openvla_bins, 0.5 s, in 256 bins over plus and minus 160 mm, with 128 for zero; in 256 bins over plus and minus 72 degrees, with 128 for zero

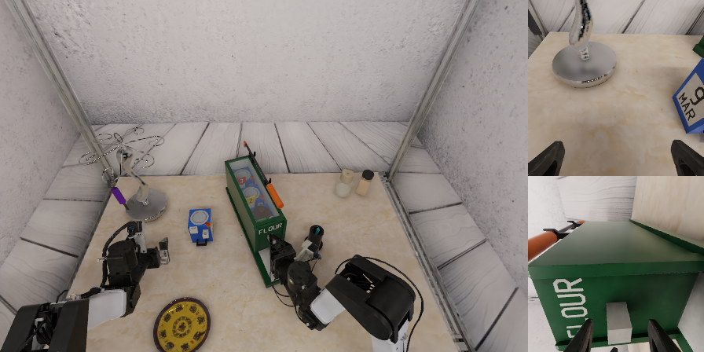R 28 208 869, -38 -58 72, 2 77 64, 48. L -355 206 873, -7 -34 94, 100 -6 5, 94. Camera 863, 2 -69 -72

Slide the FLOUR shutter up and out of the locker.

128 128 128 128 128 128 131 128 128 128 128 128 128 254
